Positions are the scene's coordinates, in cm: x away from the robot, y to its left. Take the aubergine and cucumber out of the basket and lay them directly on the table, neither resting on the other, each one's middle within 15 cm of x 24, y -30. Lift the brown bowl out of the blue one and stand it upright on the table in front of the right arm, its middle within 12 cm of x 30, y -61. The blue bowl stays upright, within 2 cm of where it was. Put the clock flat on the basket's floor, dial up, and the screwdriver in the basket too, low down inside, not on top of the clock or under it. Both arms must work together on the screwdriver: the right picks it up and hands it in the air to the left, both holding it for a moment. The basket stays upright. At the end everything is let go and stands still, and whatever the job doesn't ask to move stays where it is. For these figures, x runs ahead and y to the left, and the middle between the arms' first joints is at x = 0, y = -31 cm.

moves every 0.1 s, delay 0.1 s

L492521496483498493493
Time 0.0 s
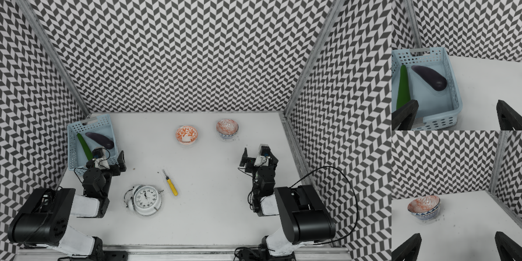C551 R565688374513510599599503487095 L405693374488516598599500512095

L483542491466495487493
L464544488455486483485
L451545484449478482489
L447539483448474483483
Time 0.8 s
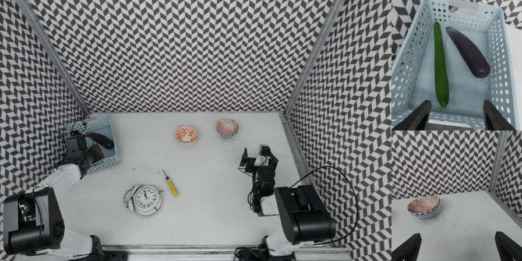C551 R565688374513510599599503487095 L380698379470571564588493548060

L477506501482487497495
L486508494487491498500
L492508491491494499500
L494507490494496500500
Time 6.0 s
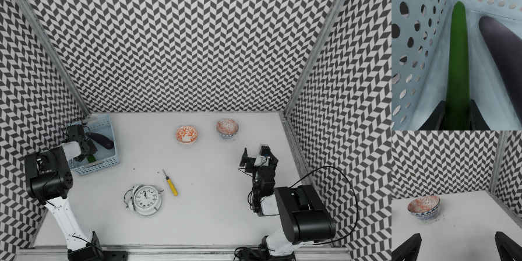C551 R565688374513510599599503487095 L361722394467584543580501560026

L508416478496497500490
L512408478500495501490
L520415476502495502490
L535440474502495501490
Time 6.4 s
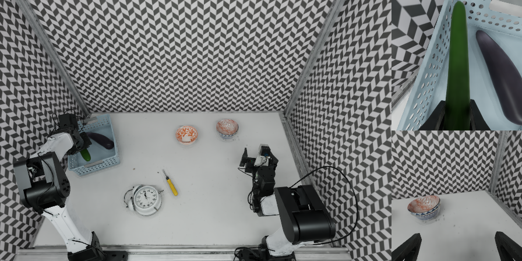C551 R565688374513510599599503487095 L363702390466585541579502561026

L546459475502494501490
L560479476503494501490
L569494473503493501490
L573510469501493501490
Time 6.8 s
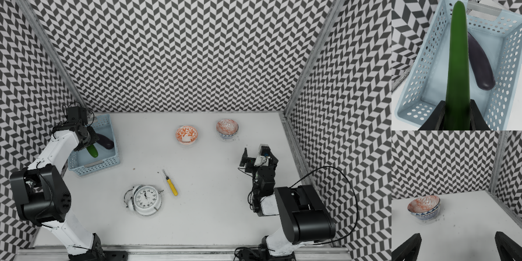C551 R565688374513510599599503487095 L380690385464583542579502562026

L572517469500492501490
L571510473503491501490
L571499478507491501490
L570497478508491501490
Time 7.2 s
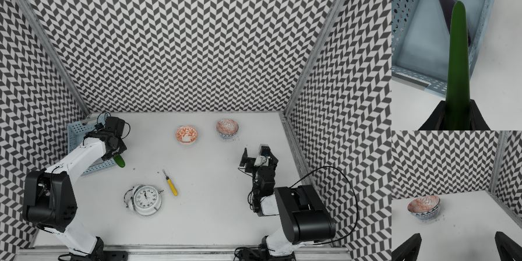C551 R565688374513510599599503487095 L413697377465584541580503561026

L569502474506491501490
L567509472503491502490
L568511473502491502490
L568509474502492503490
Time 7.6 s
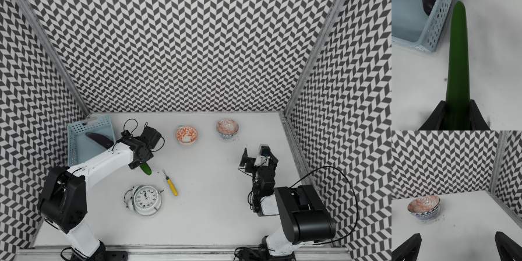C551 R565688374513510599599503487095 L440701370465583543580502560026

L567507474503493503490
L565507472501493503490
L564509470500494504490
L564510469499494504490
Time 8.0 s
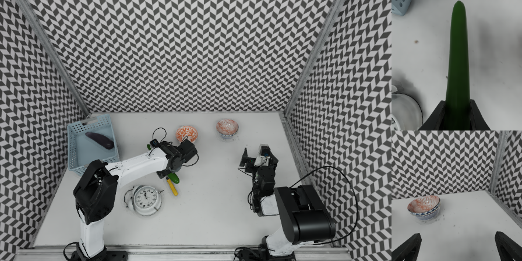C551 R565688374513510599599503487095 L465705364466583544580501560026

L565511469498495504490
L561513478501496501490
L557515486503498498490
L530525491
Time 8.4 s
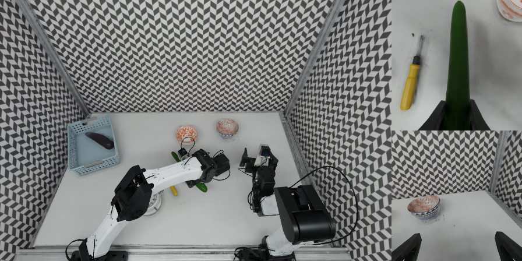C551 R565688374513510599599503487095 L493711358469583545580497560026

L510534494500499503490
L493532497499499506490
L490528500499500506490
L489519500499500505490
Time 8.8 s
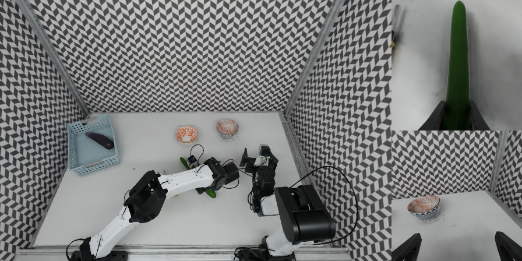C551 R565688374513510599599503487095 L500722356469583545580498560026

L489511499499500505490
L490502499499500504490
L491498498499499503490
L491499498499500503526
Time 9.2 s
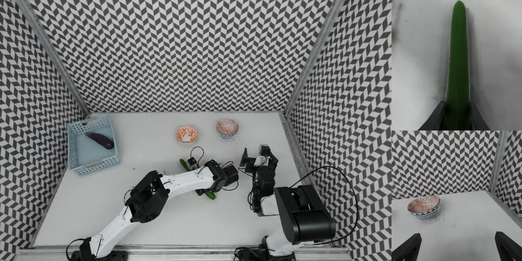C551 R565688374513510599599503487095 L500723356468583546580498560026

L490499499499500503526
L490499498499500504522
L491497499499499503500
L492496499499499503500
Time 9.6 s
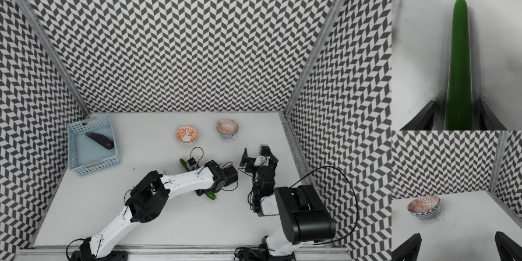C551 R565688374513510599599503487095 L499724356468583546580498560050

L492496499499500503500
L492496499499500503500
L493496499
L494497499
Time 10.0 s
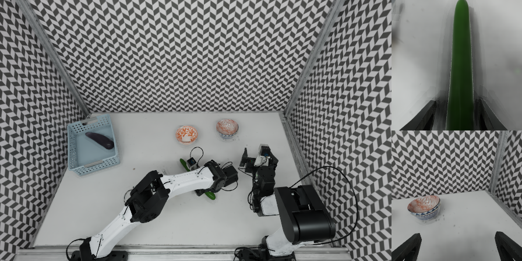C551 R565688374513510599599503487095 L499724356467583545580499560050

L496497499
L498497500
L499496501
L500496501
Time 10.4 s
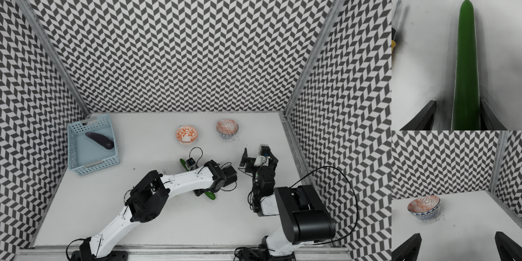C551 R565688374513510599599503487095 L497724355465583544580501560050

L500496501
L501496501
L502495502
L502496502
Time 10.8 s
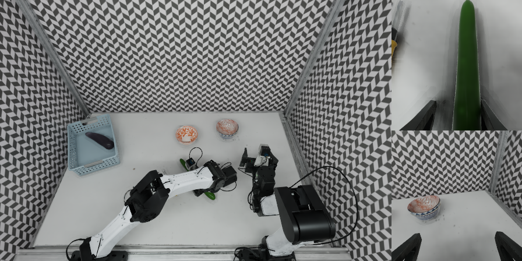C551 R565688374513510599599503487095 L497724355465583544580502560050

L501498502
L501498501
L501499501
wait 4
L497485498498500501500
L493471495496501501500
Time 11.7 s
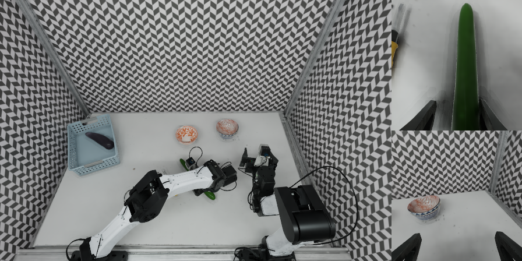C551 R565688374513510599599503487095 L497723355465582545580501560050

L493461503498501496500
L494459511500501489500
L477469520500501486500
L460485525499501486500
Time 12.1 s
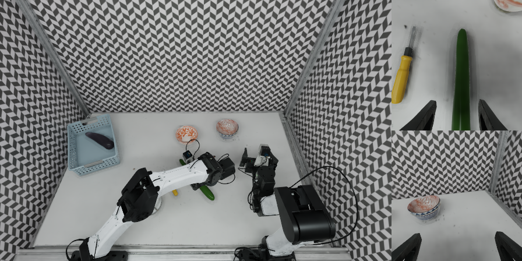C551 R565688374513510599599503487095 L494710358469583546580496560050

L443495529497500486506
L440496533497501485506
L440494533497501484506
L441492532498502483500
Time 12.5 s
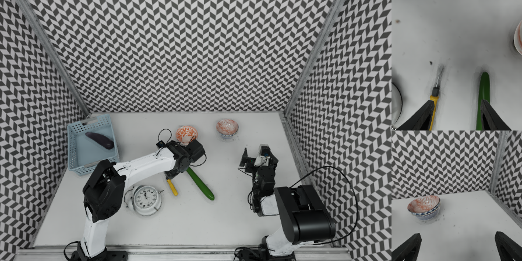C551 R565688374513510599599503487095 L465704367475587542575490565057

L444487535499503482500
L446482538500504482500
L444491533496504484505
L441503523491504485505
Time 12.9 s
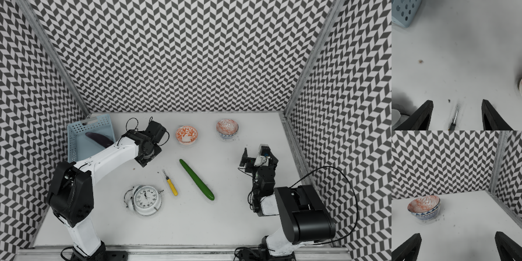C551 R565688374513510599599503487095 L439698378484590540568480570060

L440506520490503485505
L441501522491503484500
L443495527493502482500
L444496529493502482500
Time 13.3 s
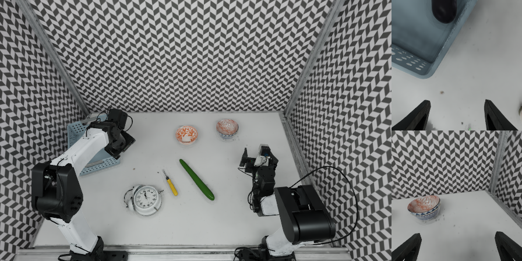C551 R565688374513510599599503487095 L415696383491594534561479576065

L443500528493501482505
L443502528493501482505
L445509532497500486500
L447515536500499490500
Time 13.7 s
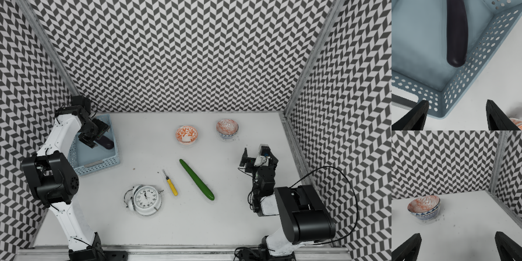C551 R565688374513510599599503487095 L389691393500595531553473581069

L464524529500500493500
L478527525500502494500
L495523515500503495500
L503516512501503495500
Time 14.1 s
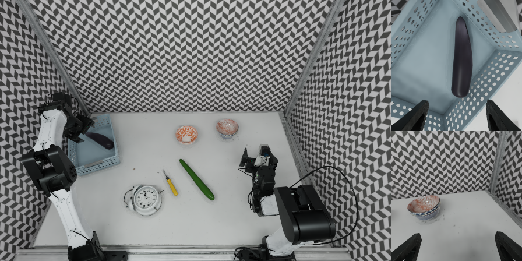C551 R565688374513510599599503487095 L372694400500595531548472583069

L508512510501503495500
L508511511501503495500
L508511510501503495500
L508511511502502495500
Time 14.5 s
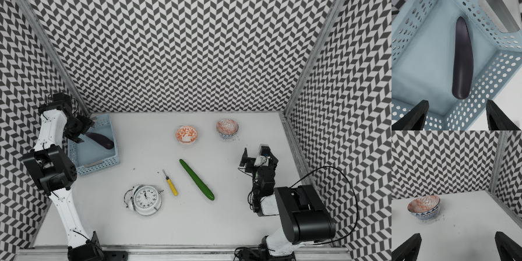C551 R565688374513510599599503487095 L372695400501595531549472583069

L507512509501502496500
L505509508501501497500
L502505505
L500500504
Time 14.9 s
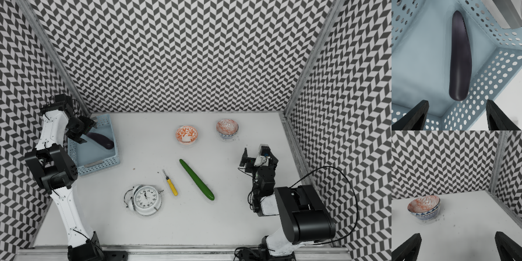C551 R565688374513510599599503487095 L374698402506595531549471582069

L499497503
L499497502
L499497501
L499497500
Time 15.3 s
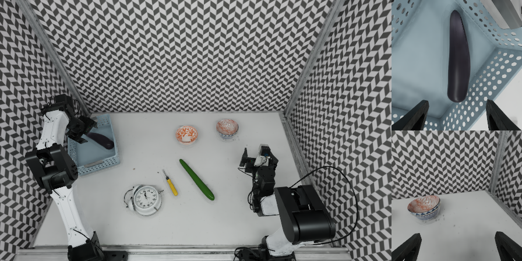C551 R565688374513510599599503487095 L374699403506595532549469582069

L500498500
hold
hold
L500515508501499502500
L502531518502498502500
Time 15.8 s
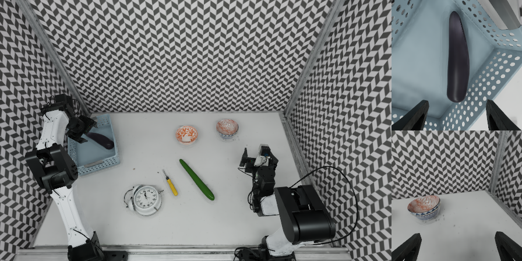C551 R565688374513510599599503487095 L374698403506594533549469581069

L506548521
L509560520
L509558513497500500500
L506547509
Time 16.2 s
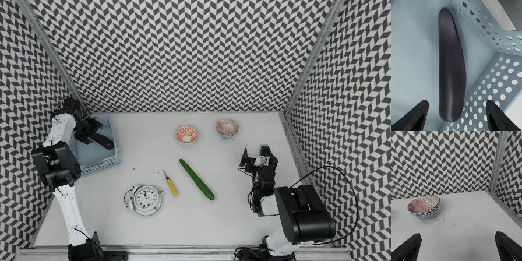C551 R565688374513510599599503487095 L376712409506594533549468581069

L500529506
L497518504500500500500
L497513502
L498513499498500500500
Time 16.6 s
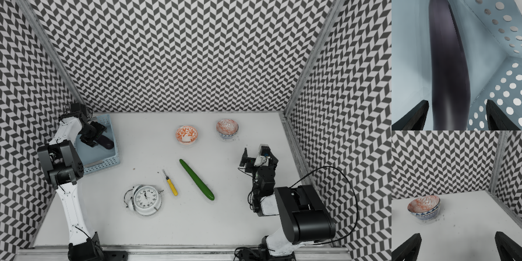C551 R565688374513510599599503487095 L377717411506594534550467580069

L500511498
L500509498
L500508498
L500508498
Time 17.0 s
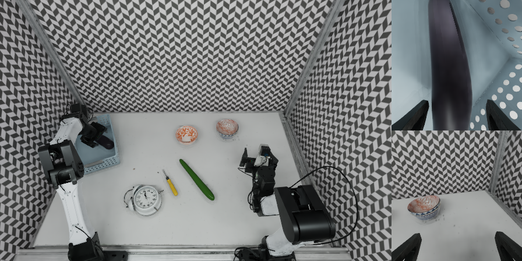C551 R565688374513510599599503487095 L377718411506594534550468580069

L500508498
L500508498
L500506498
L500504498
L500502499
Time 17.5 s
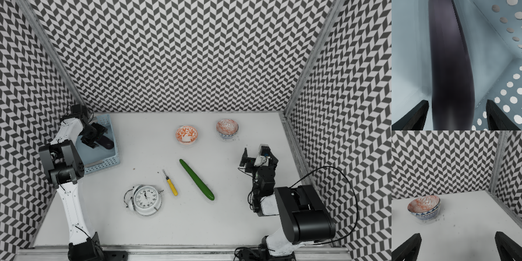C551 R565688374513510599599503487095 L377720411507594533550468581069

L500502499
L500502499
L500502499
L500502499
L500502499
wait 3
L500500499499500500460
L500500499499500500460
L500500500500500500460
